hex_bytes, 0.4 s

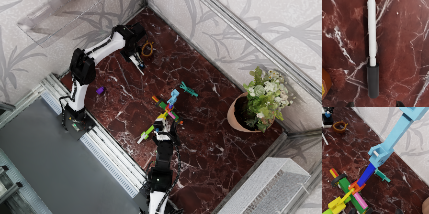R 35 888 121, 16 41 90, 93 -36 0, 36. L -157 1098 518, 0 100 -1, -81 0 -59, 39. Camera 1166, 0 98 21, 100 0 0

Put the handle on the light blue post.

8008008008008008009D38097E99148028237E791D
